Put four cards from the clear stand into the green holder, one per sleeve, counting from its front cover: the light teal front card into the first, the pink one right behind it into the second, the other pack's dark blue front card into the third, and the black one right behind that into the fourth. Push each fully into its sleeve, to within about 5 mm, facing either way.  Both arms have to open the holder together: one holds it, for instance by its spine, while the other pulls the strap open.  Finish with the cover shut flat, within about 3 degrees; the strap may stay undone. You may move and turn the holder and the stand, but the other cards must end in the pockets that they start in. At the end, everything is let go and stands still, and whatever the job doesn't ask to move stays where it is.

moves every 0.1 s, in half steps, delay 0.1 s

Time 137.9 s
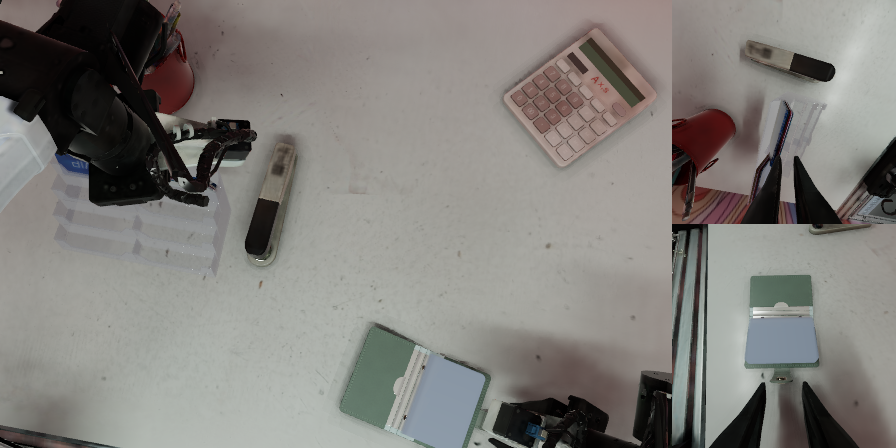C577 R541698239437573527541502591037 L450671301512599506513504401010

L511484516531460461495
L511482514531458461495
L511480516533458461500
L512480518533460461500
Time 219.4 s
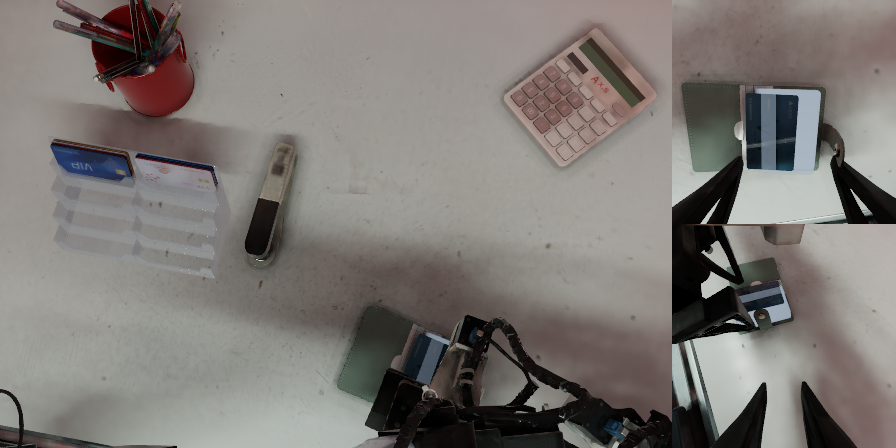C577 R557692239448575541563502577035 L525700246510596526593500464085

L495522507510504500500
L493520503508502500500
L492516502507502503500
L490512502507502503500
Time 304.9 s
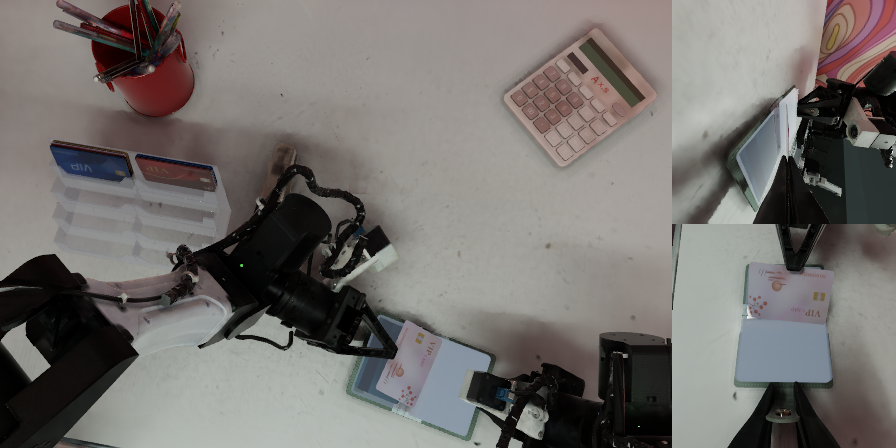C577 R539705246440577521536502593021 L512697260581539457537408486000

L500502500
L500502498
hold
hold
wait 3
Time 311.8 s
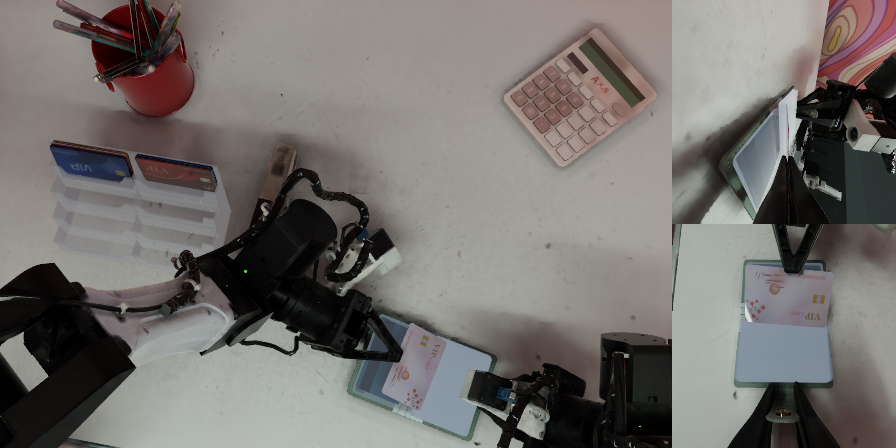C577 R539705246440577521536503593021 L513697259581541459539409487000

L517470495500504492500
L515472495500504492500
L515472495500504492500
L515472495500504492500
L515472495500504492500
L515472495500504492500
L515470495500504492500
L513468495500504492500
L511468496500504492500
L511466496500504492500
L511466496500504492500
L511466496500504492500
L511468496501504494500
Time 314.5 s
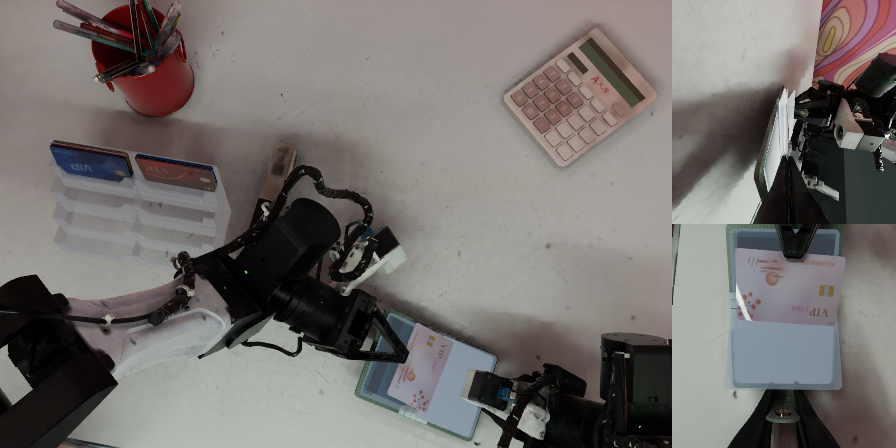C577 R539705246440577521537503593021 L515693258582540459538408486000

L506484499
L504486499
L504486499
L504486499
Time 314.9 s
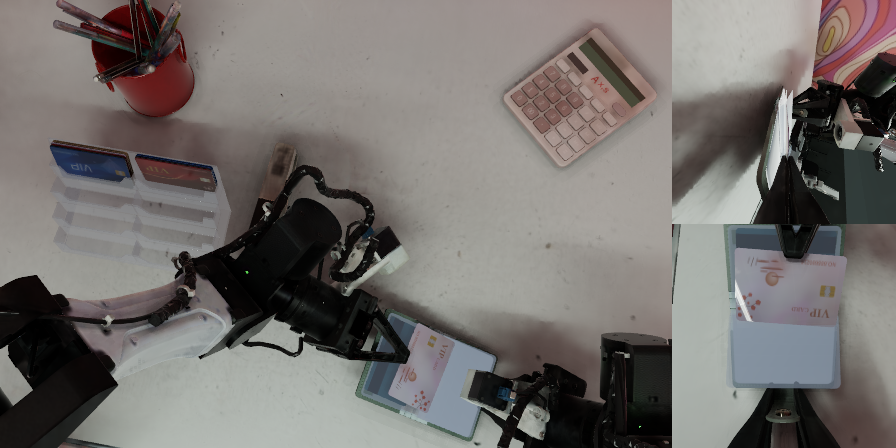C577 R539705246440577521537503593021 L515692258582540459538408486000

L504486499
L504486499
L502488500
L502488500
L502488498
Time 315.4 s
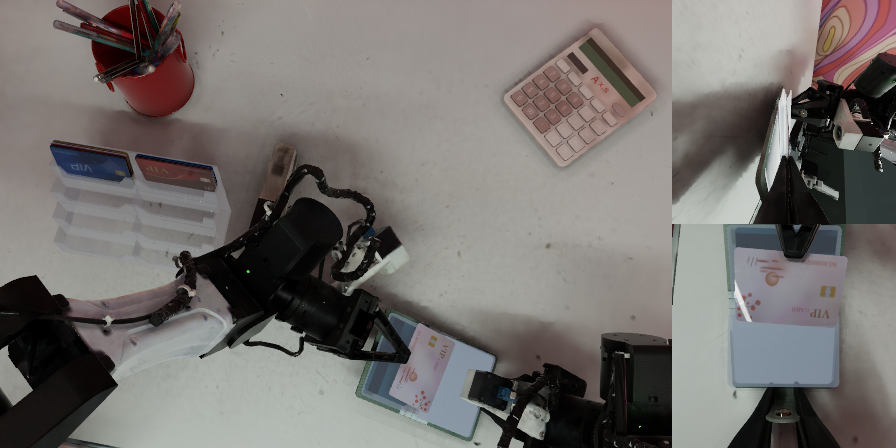C577 R539705246440577521537503593021 L515692258582540459538408487000

L502488498
L502490498
L502490500
L502490498
L502490498
L502492498
L501494496501500496500
L503494493501498496500
L503494493501496496500
L502496491503494495500
L504498491504494497500
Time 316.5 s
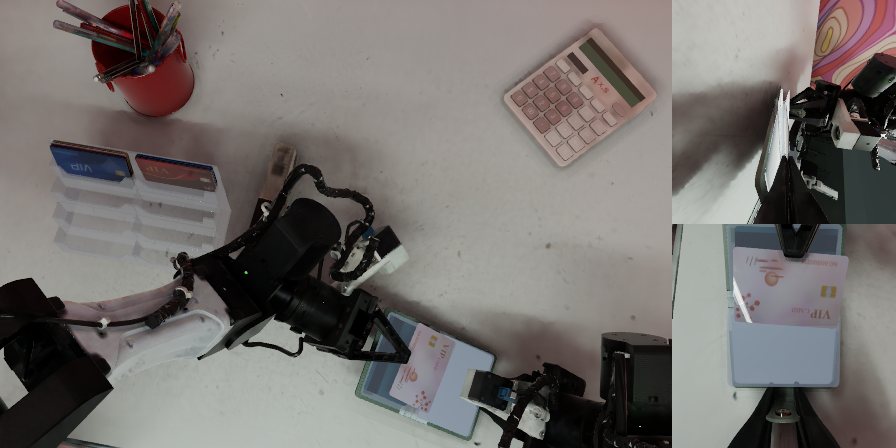C577 R539704246439577522536503593021 L515691258582539459537408487000

R504502499 L508502490506496497500
R504504501 L515506491506496499500
R504504501 L517510491506496499500
R504504501 L520512490506498499500
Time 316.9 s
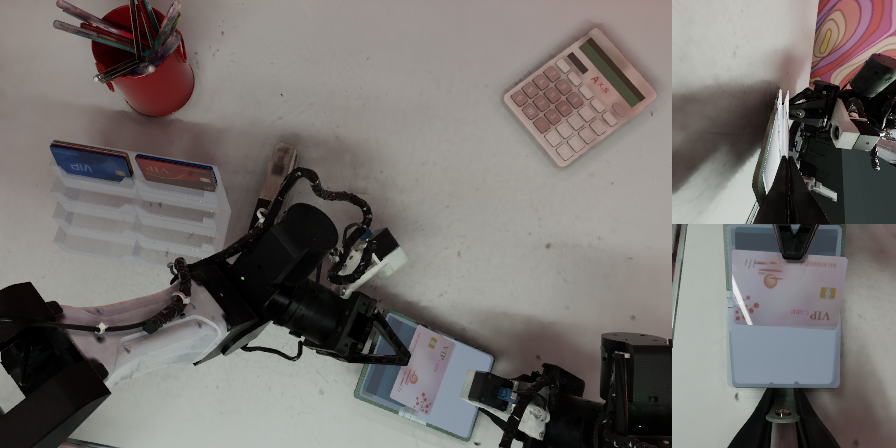C577 R539704246439576521536503593021 L515691257583539460537408488000

R504504501 L519512492506498497500
R505502503 L517510493506498497500
R505502503 L515510493506498497500
R503502504 L515510493506498497500
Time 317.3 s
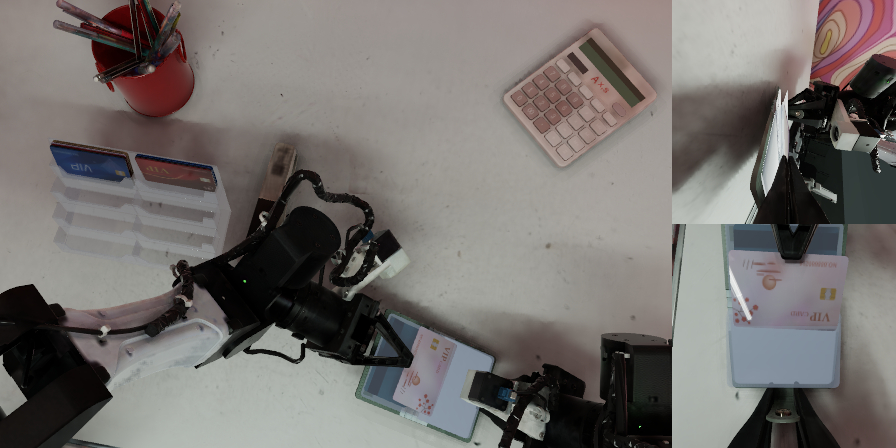C577 R539704246439577521537504593021 L516691257583539460537408488000

R503502504 L513512493506498497500
R503502504 L513512493506498497500
R503502504 L513512495506498497500
R503502504 L513512495506500497500
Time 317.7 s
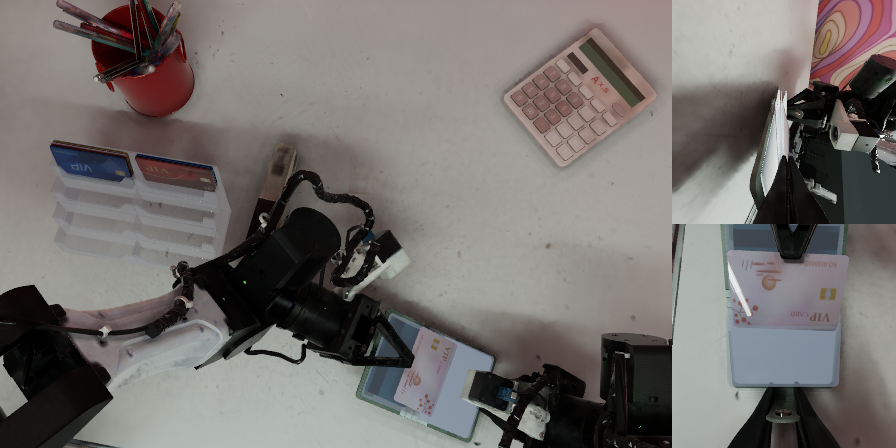C577 R539704246439577521537504593021 L516691257583539461537408488000

R503502504 L513512495506500499500
R503502504 L513512495506500499500
R503502504 L513516495506500497500
R503502504 L511518496506500499500
R503502504 L515522493506500499500
R503502504 L517524493506500499500
R503502504 L521526492506500499500
R503502504 L525528491506500499500
L523526492506498499500
L523526492506498499500
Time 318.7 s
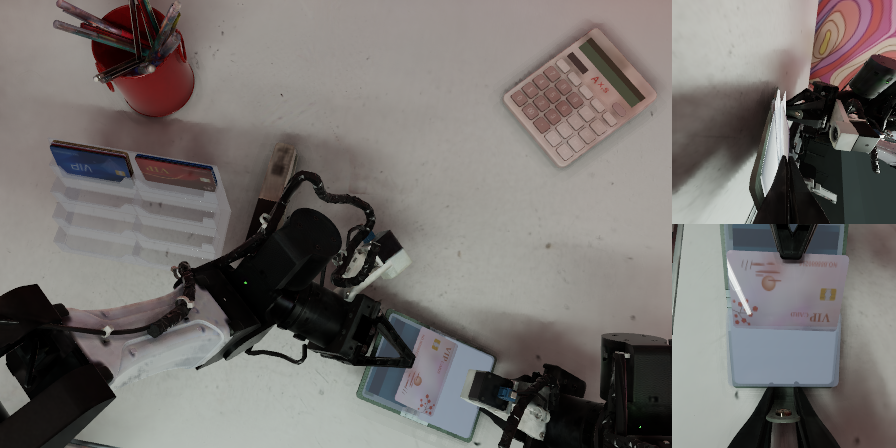C577 R539704246440577521537504593021 L516691257584538460537408488000

L522526490506498499500
L520526490506500499500
L520524490506500499500
L520526490506500499500
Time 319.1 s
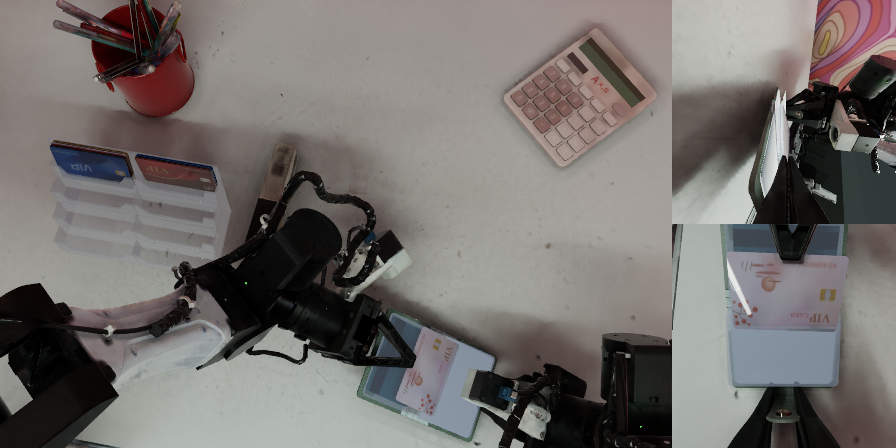C577 R539704246440577521537504593021 L517691257584538461536408488000

L520526490506500499500
L520526490506500499500
L520526490506500499500
L520526490506500499500
L517526493506500499500
L511526494506498501500
L507526495506500501500
L503526495506500501500
L505526495506498501500
L505526495
L505526495
L505526495
L505526495
L505526495
L505526495
L505526495
L505526495
L505526495
L500526498
L496526499
L496526499
L496526499
L496526499
L496526499
L496526499
L496526499
L496526499
L496526499
L496526499
L496526499
L496526499
L496526499
L496526499
L496526499
L496532499
L496538499
L496538499
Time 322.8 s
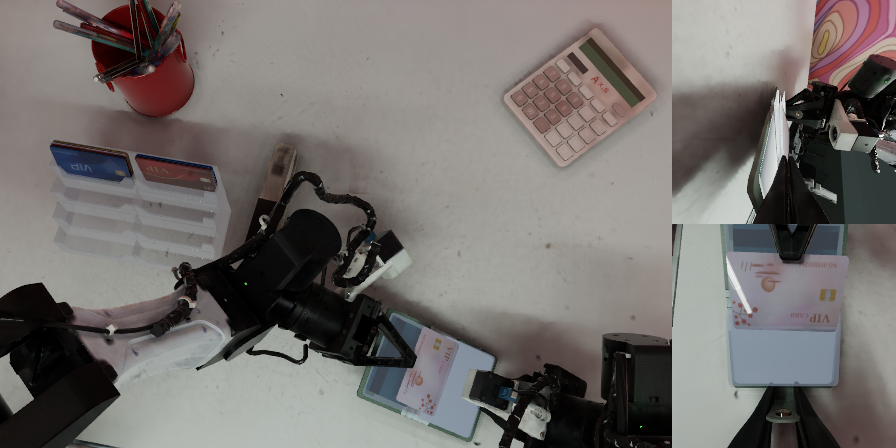C577 R539704246440577521537503593021 L517691257584537461536407488000

L496538499
L495538497
L498538498
L497538496
L497538496
L495538497
L495538497
L495538497
L495544497
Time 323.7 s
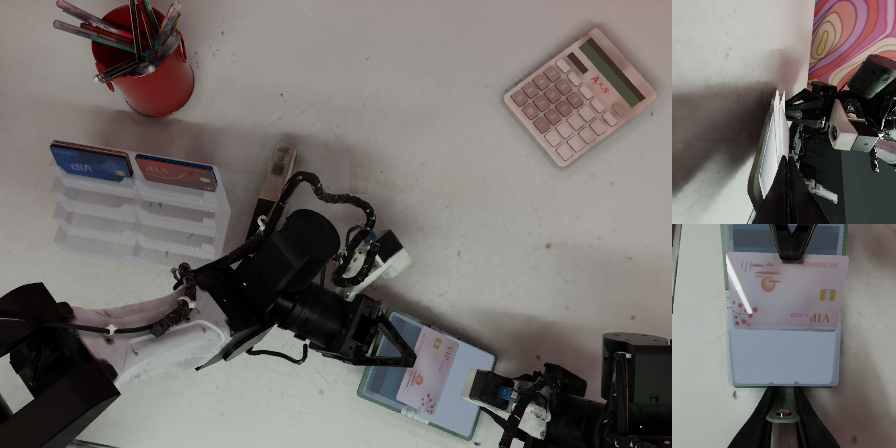C577 R539704246440577522537503593021 L517691257584537461535407488000

L497548496
L495548497
L495546497
L495546497
L495544497503500506500
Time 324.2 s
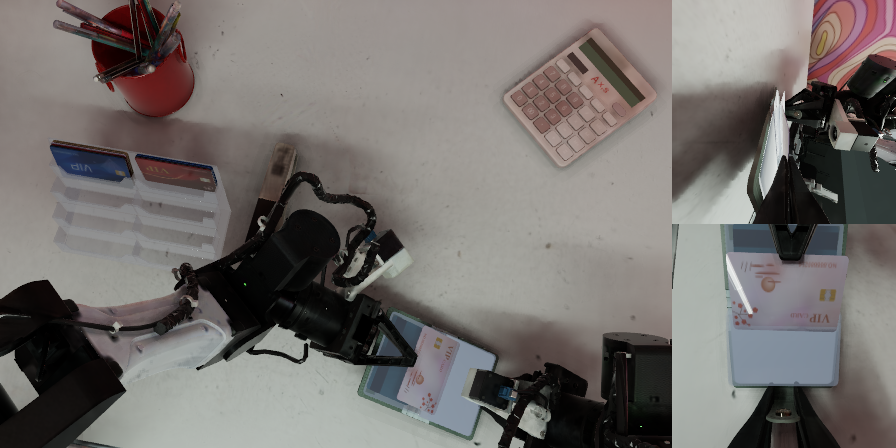C577 R540705246440577522537502593021 L517691257585536461534407488000

L495544497503498506500
L495544497503498506500
L495546497503498506500
L495544497503498506500
L493550497503498506500
L491554498503498506500
L491554498503498506500
L491554498505498507500
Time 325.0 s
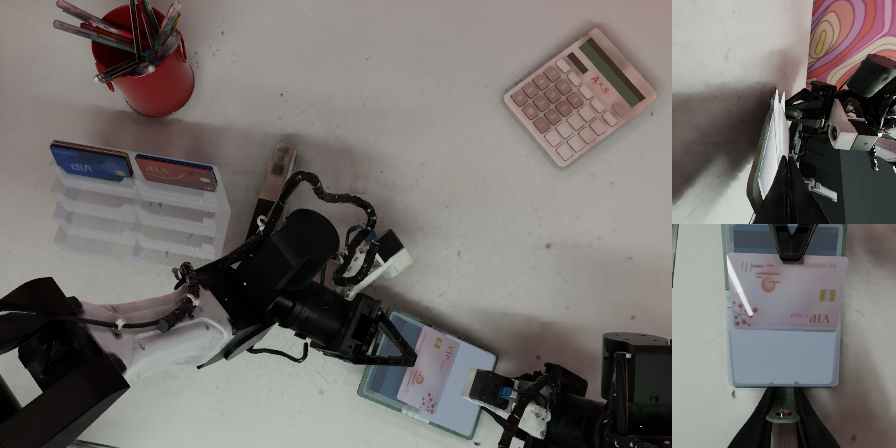C577 R540705246440577522537502593021 L517691257585535460533406488000

L493552497505498507500
L493552497506496509500
L493552497506496509500
L491552498506496509500
L491554498506496509500
L493552497506496509500
L487552498506496509500
L482554501506496509500
L478552502506496509500
L478554502506496509500
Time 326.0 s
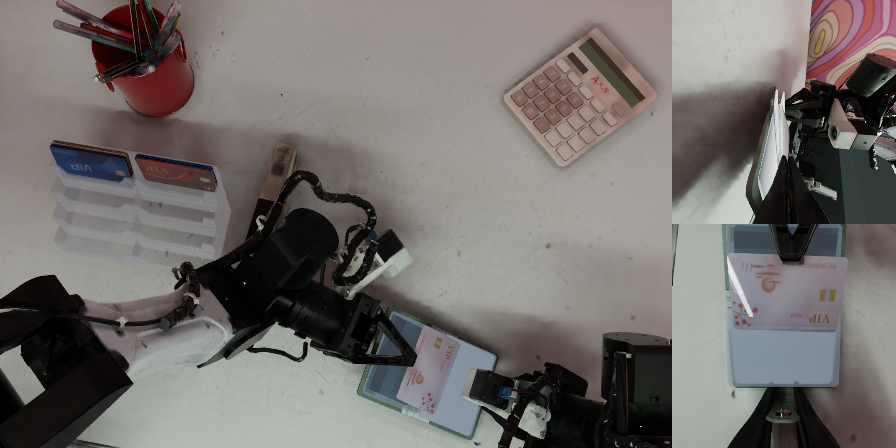C577 R540705247440577522537502593021 L517691257585534460532406488000

R497500496 L478554500504498509500
R497502494 L480554500504498511500
R499502494 L481554498502496512500
R498502492 L481556498502496512500
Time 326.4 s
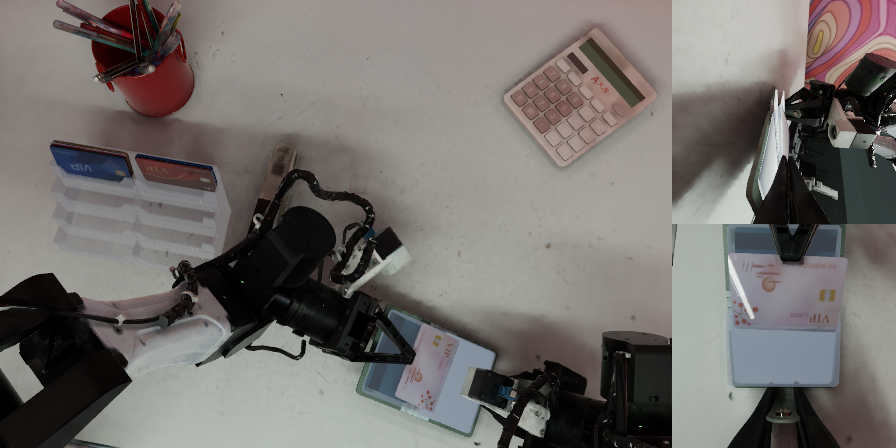C577 R539704247440577523537501593021 L516691258585534460531406487000

R498502492 L481556498502496512500
R501502494 L483554497502496512500
R501500494 L485548499502496512500
R500498498 L488534502502496510500
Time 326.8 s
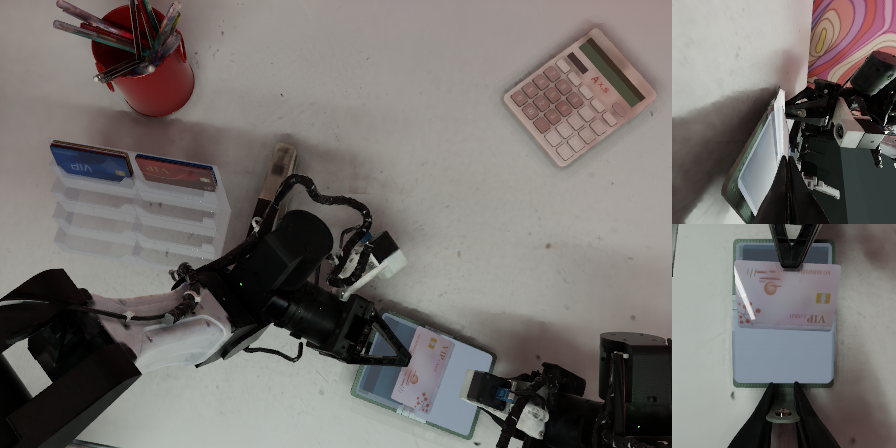C577 R539705246441577522536501593021 L515695257585535460532406486000

L490526502500496510500
L493522503500494510500
L494518503498494511500
L496516503498494509500
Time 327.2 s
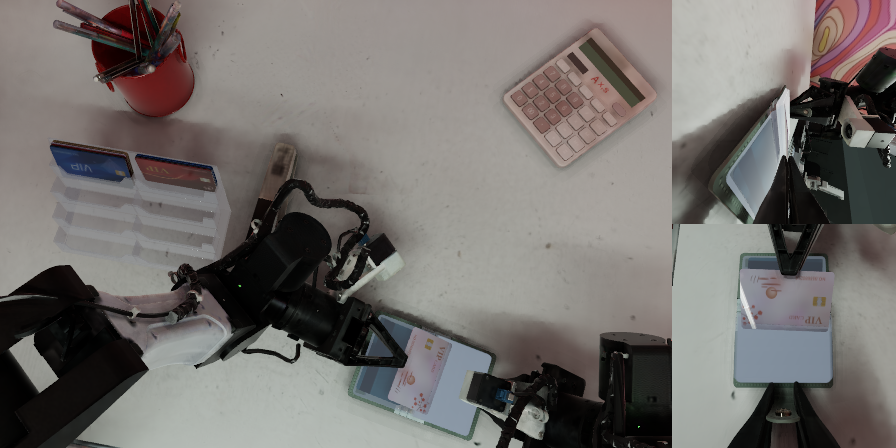C577 R539705246440577522535501594021 L514696257584536460532407484000

L496512503497496507500
L498508502497496507500
L498506502497498505500
L498506502
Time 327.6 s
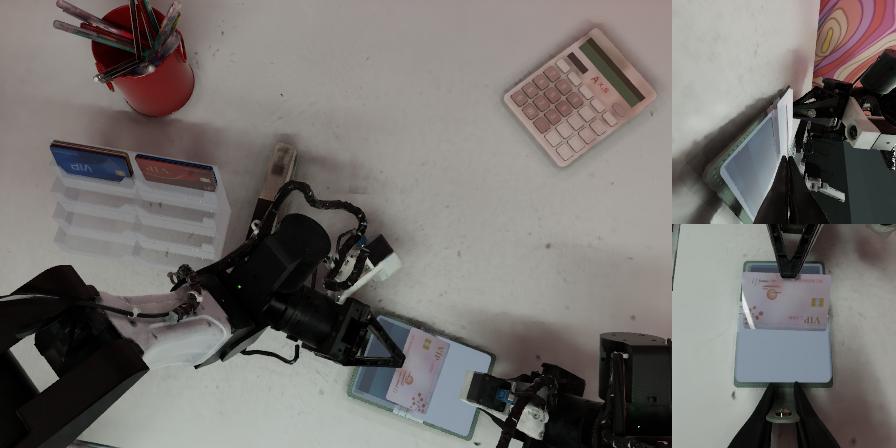C577 R539705246440577522535501594021 L514697257584537461534407485000

L500504502
hold
hold
hold
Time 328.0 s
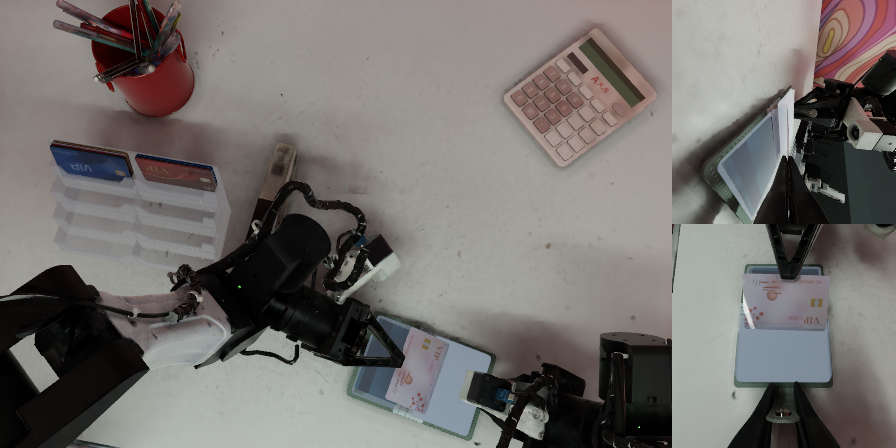C577 R539705246440577522535501593021 L514697257584538461535407485000

hold
hold
L502494500
L502486498
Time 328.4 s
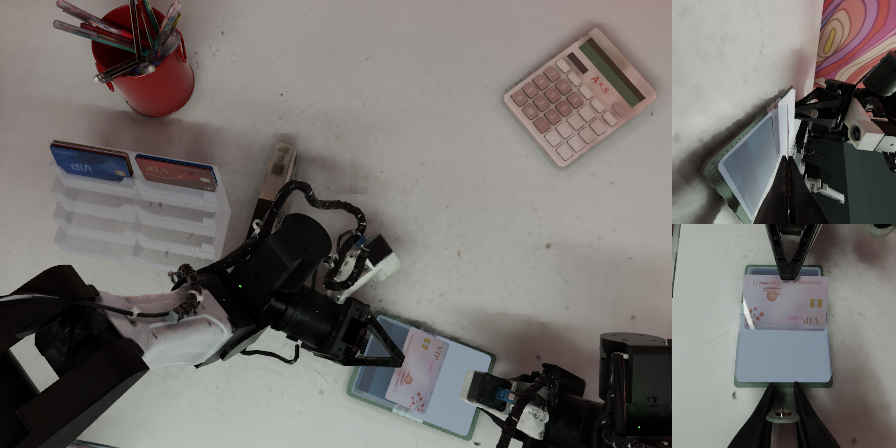C577 R539705246440577522536502593021 L514698257584538461535408486000

L504480497
L507474497
L509468496499498496500
L511464494499498494500
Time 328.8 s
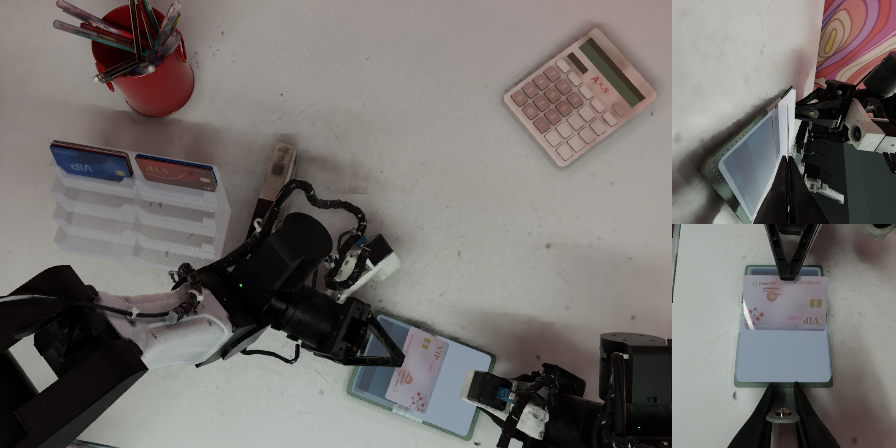C577 R539705246440577522536502593021 L514698257584539461536408486000

L511464494498500492500
L511466496498500492500
L509466496498500492500
L509466496498500492500
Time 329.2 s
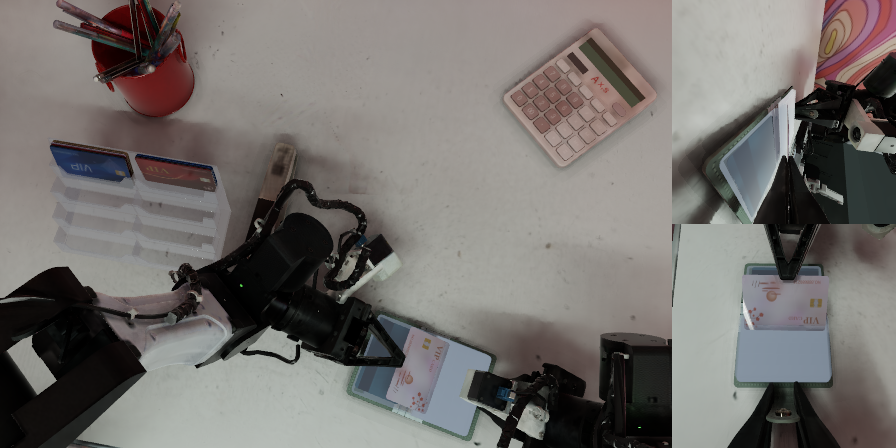C577 R539704246440577522537502593021 L514697257584539461537408487000

L509466494498500492500
L509466496498500492500
L509468496500500492500
L507470497500500492500
L507474497500500492500
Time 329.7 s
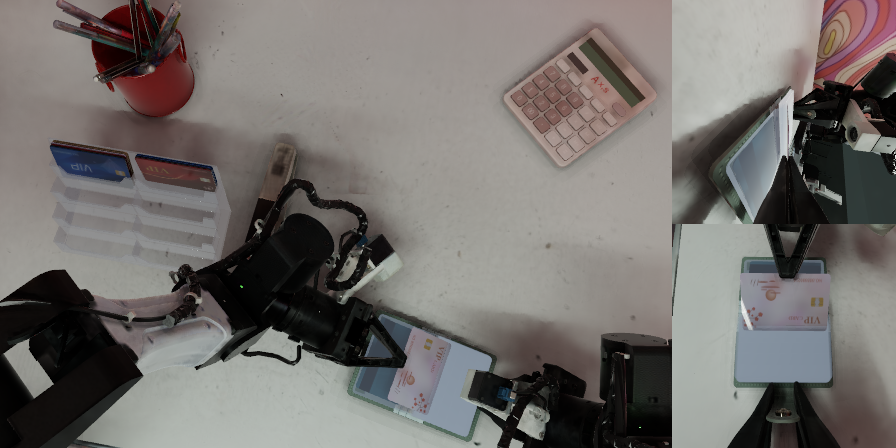C577 R539704246440577521537503593021 L515696257584539461537408487000

L506478497501500494500
L504480499501502494500
L502484500
L502488502
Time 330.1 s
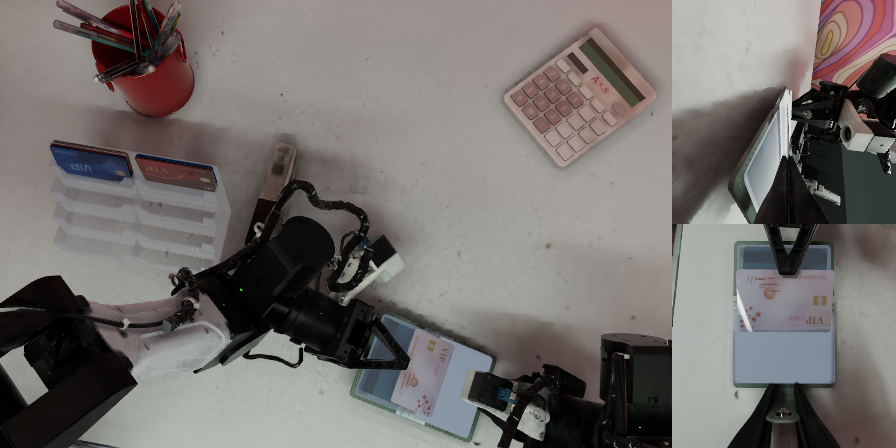C577 R539704246440577521537503593021 L515695257584538462536407488000

R501500504 L502490502
R501500504 L500490502
R501500504 L500490502
R501500504 L500492502
R501500504 L500494502
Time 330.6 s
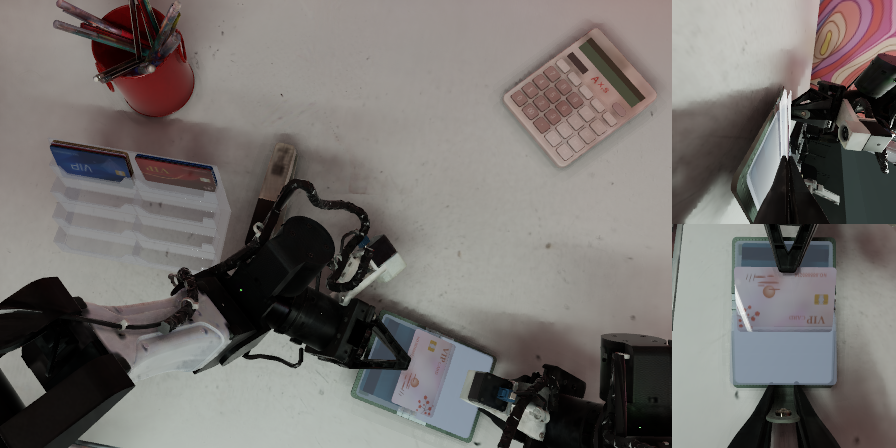C577 R539704246440577521537503593021 L515694256584537461535407488000

R501500504 L500496500
R501500504 L502496500
R501500504 L502496500
R501500504
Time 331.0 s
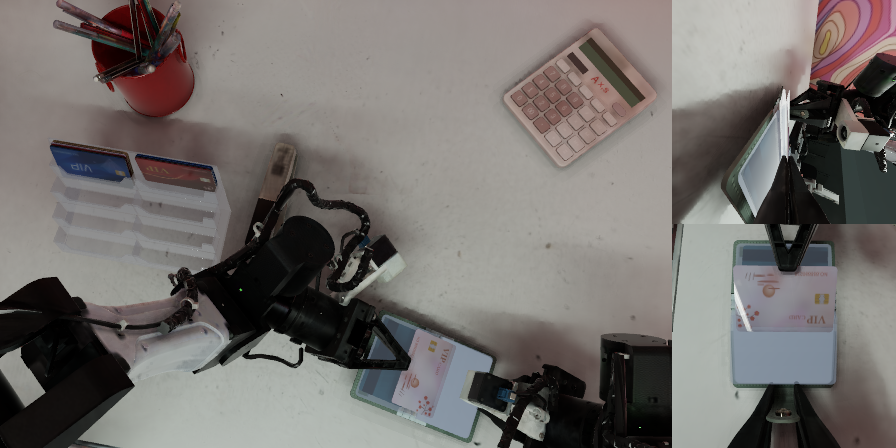C577 R539704246440577521536503593021 L515694256584537461535407488000

R503500504
R503500504
R503500504
R503500504
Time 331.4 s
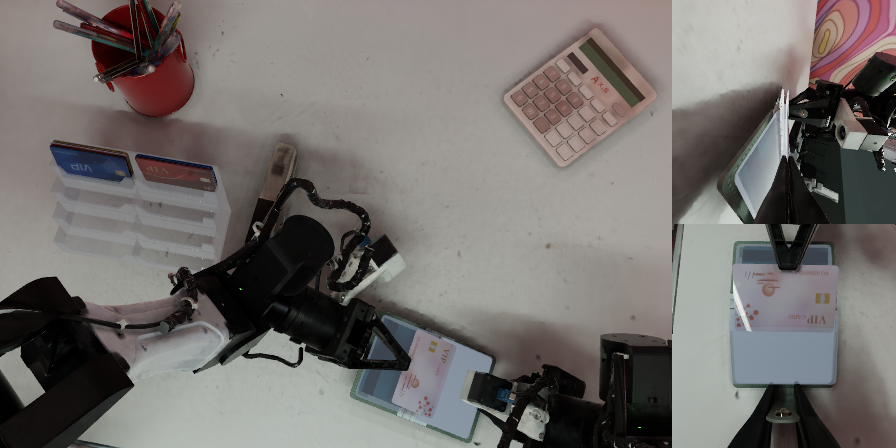C577 R539704246440577521536503593021 L515693256584536461534407488000

R503500504
hold
hold
hold
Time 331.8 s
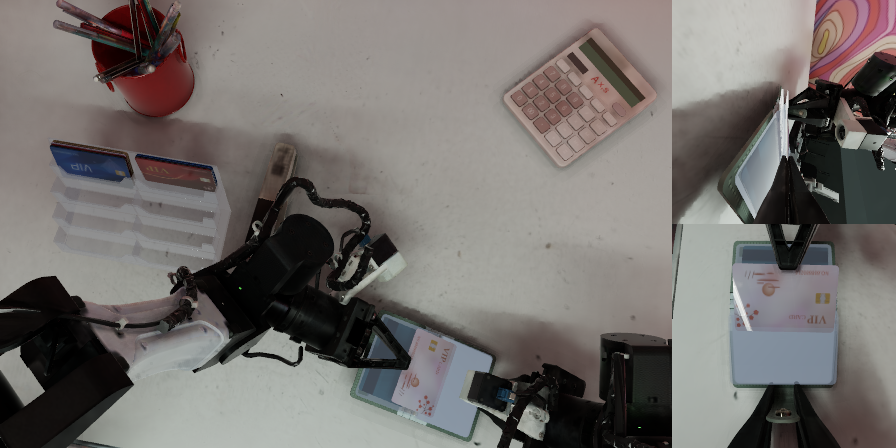C577 R539704246440577521536502593021 L515693257585536461534407487000

hold
L506506499
L511510496
L517512495
L523514492
L525516491
L526516489
L528518488
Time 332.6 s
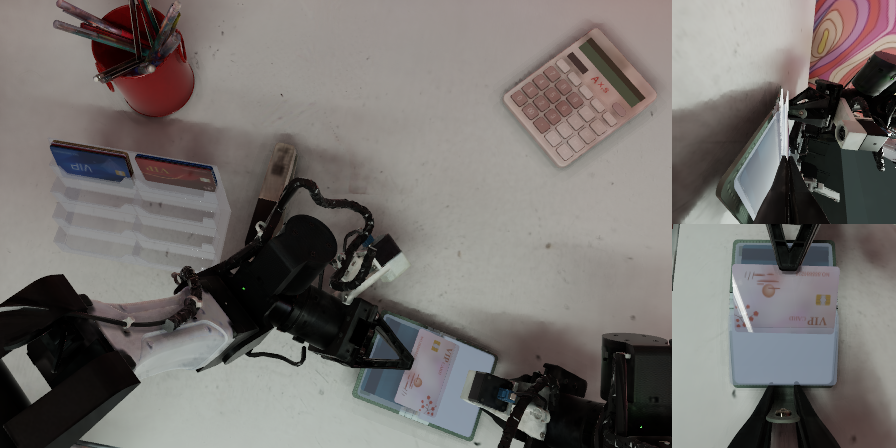C577 R540705246441577522536502593021 L517694256585536460533407487000

L530518488
L527516491
L519514492
L514510497
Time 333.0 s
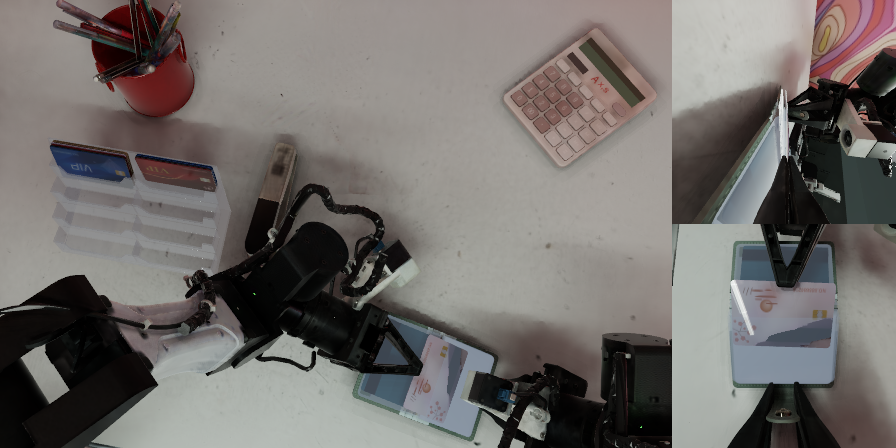C577 R540705246441578522536501593021 L519695255584536459533407487000

L512510498
L512510498
L512512498
L510510500
L508508500
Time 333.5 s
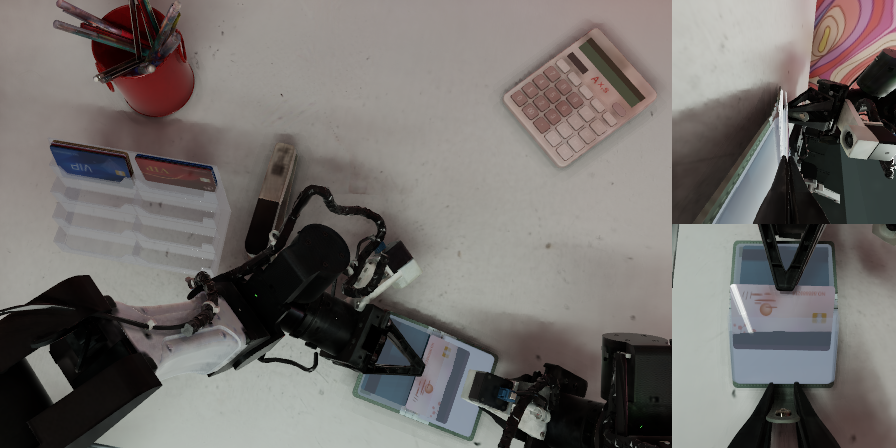C577 R540705246441578522536502593021 L519695255585535460533406487000

L504508501
L504508501
L508508500
L514510499
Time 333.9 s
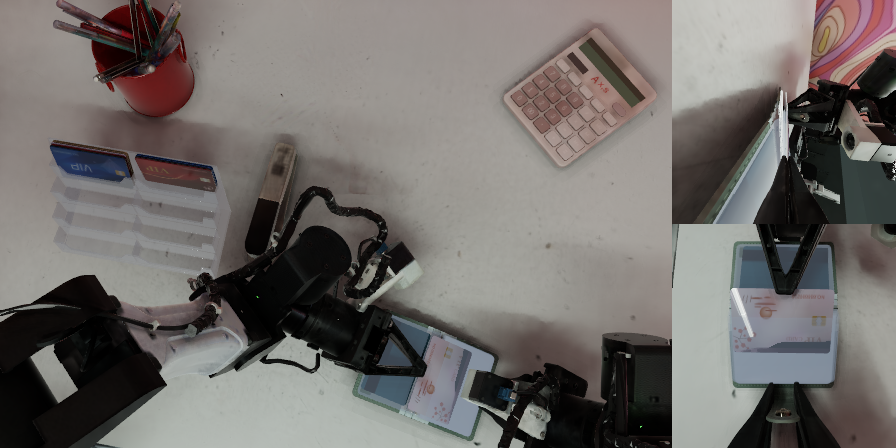C577 R540705246441578522537502593021 L520695255585535460533406487000

L518512497
L520514496
L514510499
L514510499
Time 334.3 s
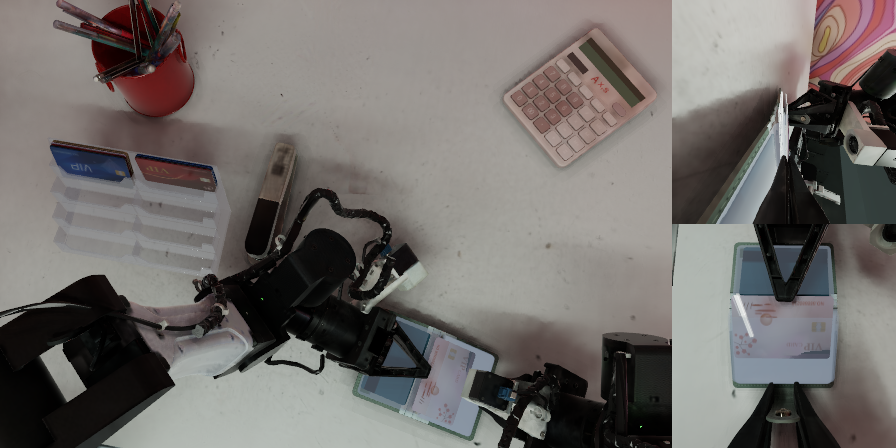C577 R540705246441578522537502593021 L521696254585535460533406488000

L510508500
L510508500
L510508500
L510508500
L508508500
L508508500
L508508500503496504514
L508508500503496504509
L506508501501496504506
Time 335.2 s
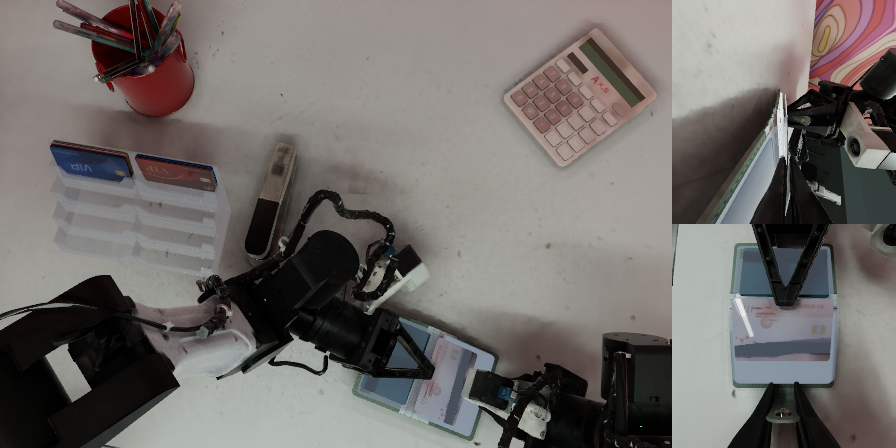C577 R540705246441578522537502593021 L523696254585535460532406486006

L496514509497494507500
L495510507499496504500
L495508507
L495508507
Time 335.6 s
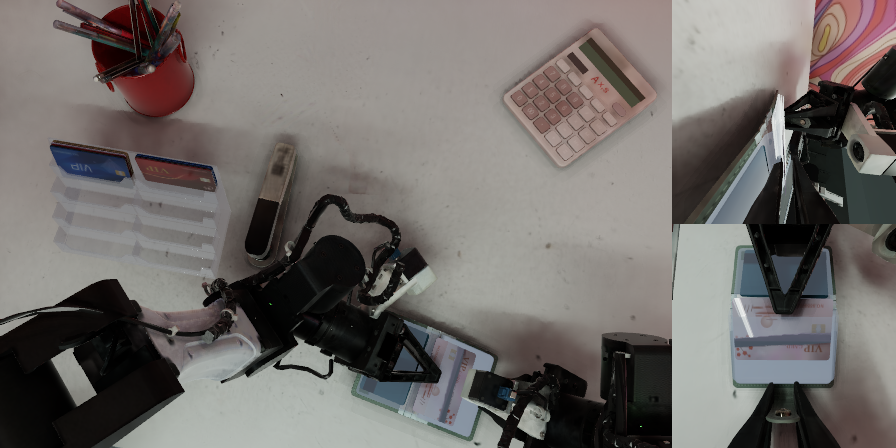C577 R539705246440577521537503593021 L523696253585535460532406486008

L487512509
L482514512499496504500
L474516513502496510500
L468516512505494513500
L460516512508492519500
R502504498 L453510511508492523500
R502502498497500496509 L458486506512494532505
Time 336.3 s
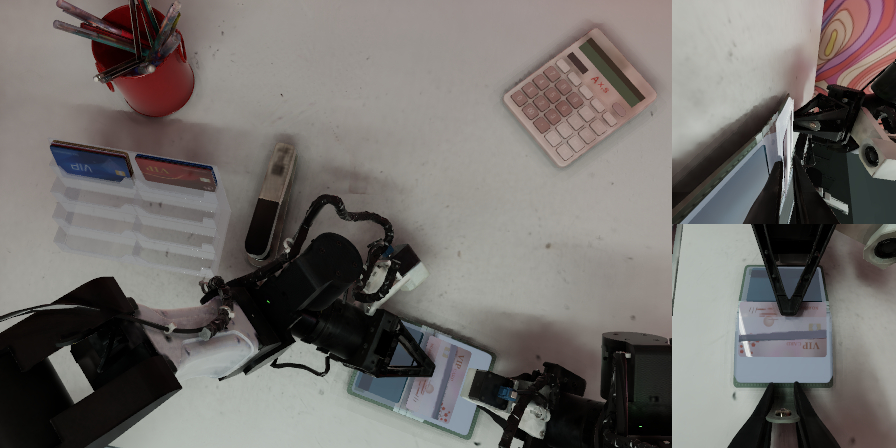C577 R539704247439576522536502593021 L521699255584542464538409484008

R504502497 L464466505516498542505
R504502497497502496517 L471460499518498550510
R506500499497502496517 L475464497521498555508
R523492492497502496510 L472490481520498561514
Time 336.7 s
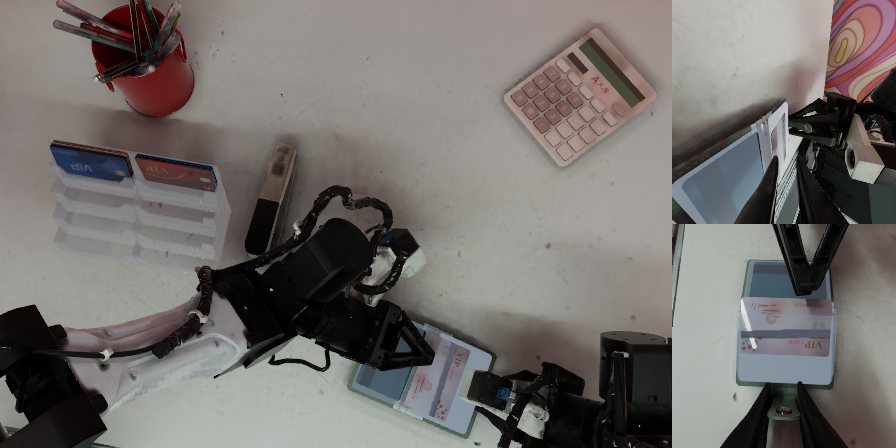C577 R539704246439576522536502593037 L522689259578557473551418475019

R540482484 L464516472519496566511
R553474480500504498500 L462530473521492567517
R552470474 L463528477525490564512
R546470465498510502500 L468526484528488562517
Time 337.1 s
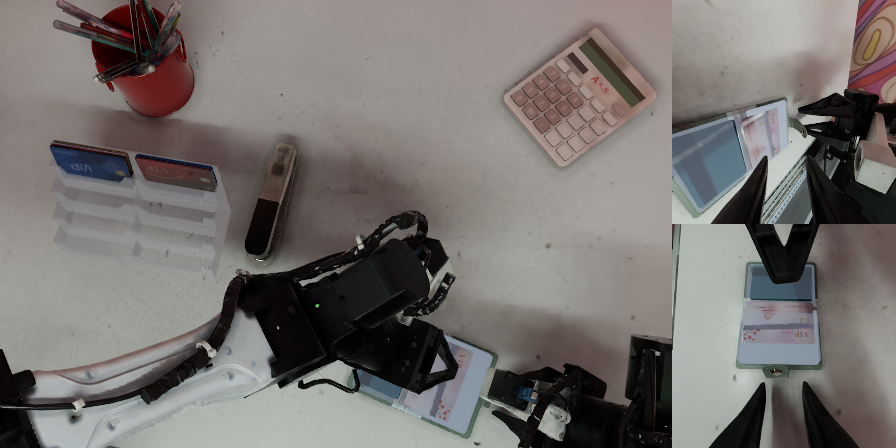C577 R546701246441577525540501592037 L525689254562576483569436465041

R543470459498518502500 L469528488528486562511
R543470459499528504500 L468538490529484564517
R537476458497530507500 L462544491527484564512
R521490459491524508500 L453538497519486555507
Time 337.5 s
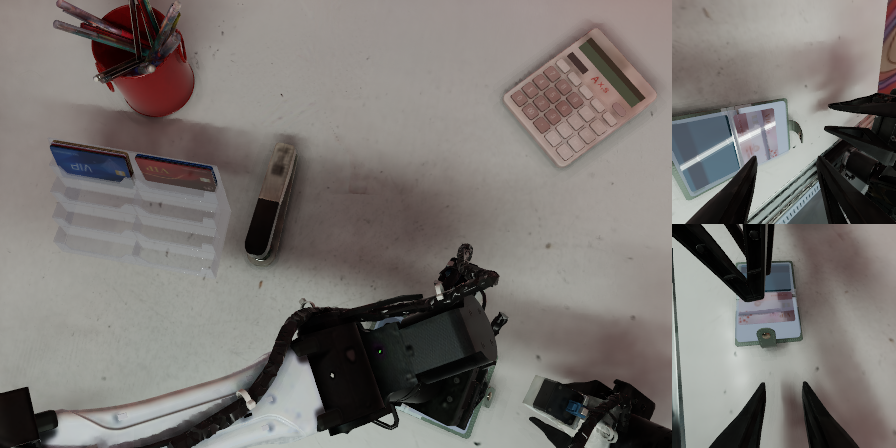C577 R554695244445576535551497586037 L529688251549587496579454459059

R510496459489520508500 L449532502518486550512
R507498462490518510500 L448528504515486546511
R510500466492518510500 L454524503514488542506
R506500470491516508500 L456524496512492539500
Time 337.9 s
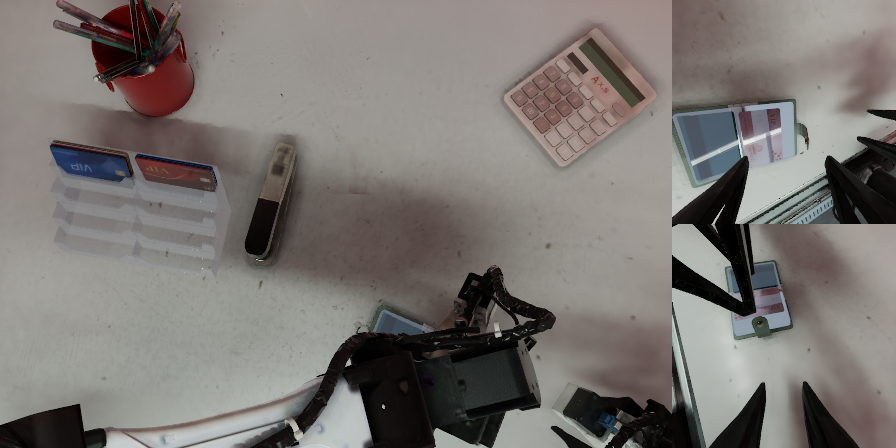C577 R559692241450575543563498577037 L531690250534594508587472459073

R501502471493512507500 L453522497509492537500
R495504476493508507500 L455522499512492539512
R494506481493504505500 L459520498514490542512
R489508484493500505500 L460520495519490545506
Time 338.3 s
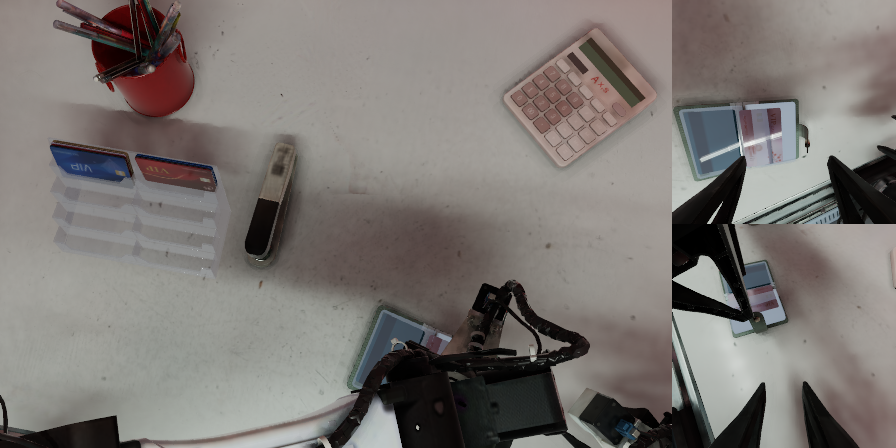C577 R560691240451575545567499574037 L532691249527595513589481459082

R491508485495500505500 L455518497514492542500
R491508485495500505500 L443518503511492537500
R491508485495502505500 L436514508506492531500
R491508487495502505500 L441512509503494526500
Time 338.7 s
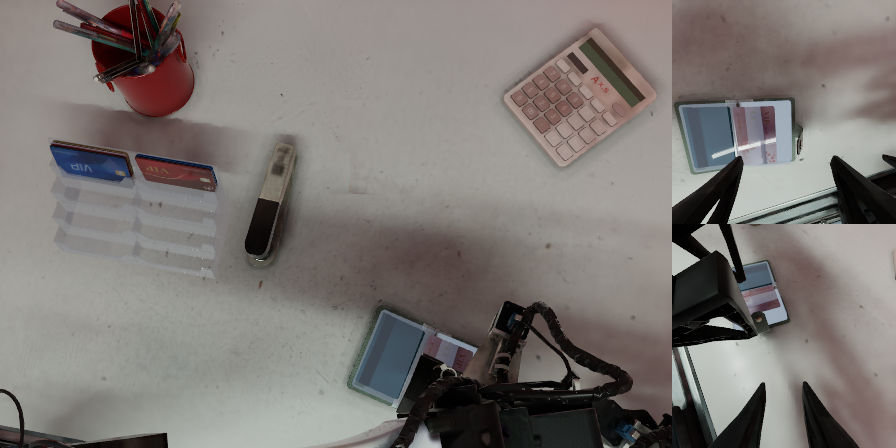C577 R560691239451575544567500574037 L534692247518596520591491459085

R494506491 L447512510502494522500
R499502496 L451510509502494522500
L456510506502496520500
L462510503499498516500
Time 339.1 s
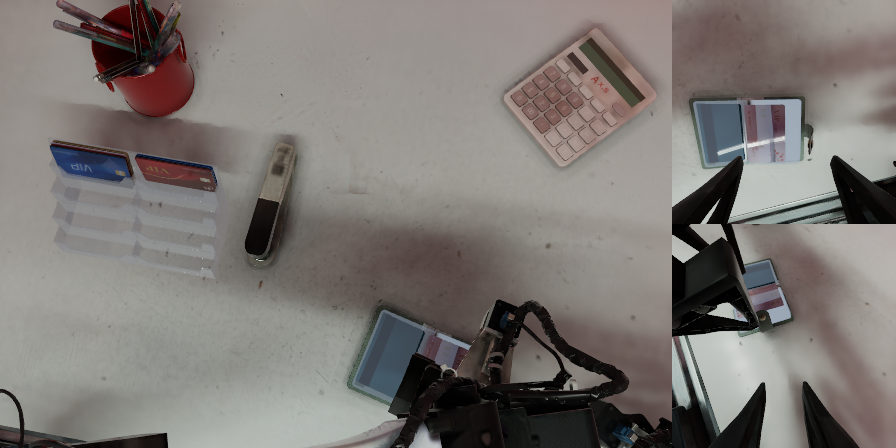C577 R559692238450575544567502574037 L530693248512597522592497461085

L474508501500500512500
L482506499500500508500
L488506500
L494504501
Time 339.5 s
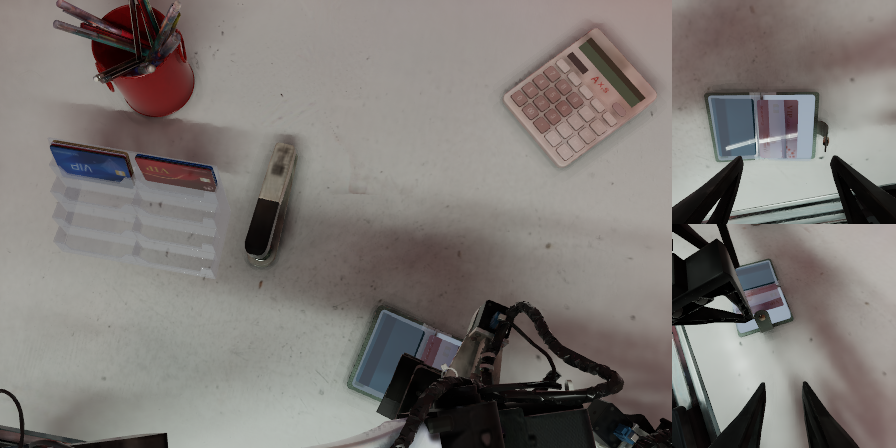C577 R559692238450575544567502574037 L527693248508597522592501461085

L498504500
L498504500
hold
hold
hold
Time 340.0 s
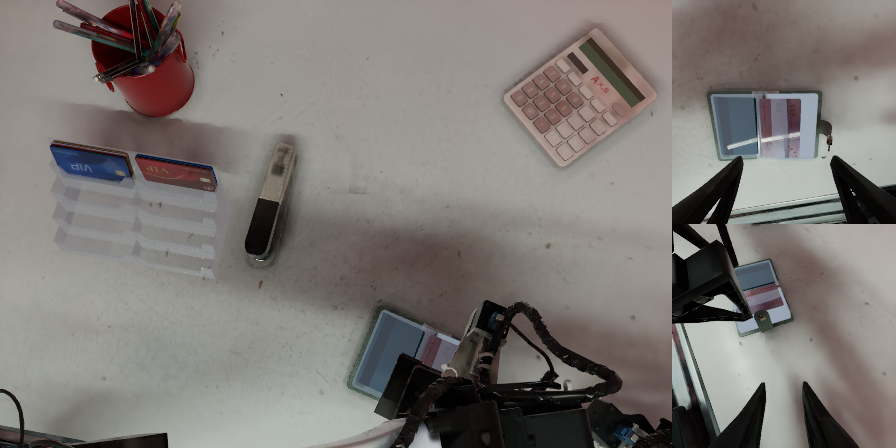C577 R559692238450575544567502574037 L527693248507597522592502461085

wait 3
L503516495505500493493
L504528491510498488493
L506526491511498486500
L521504492512498479500
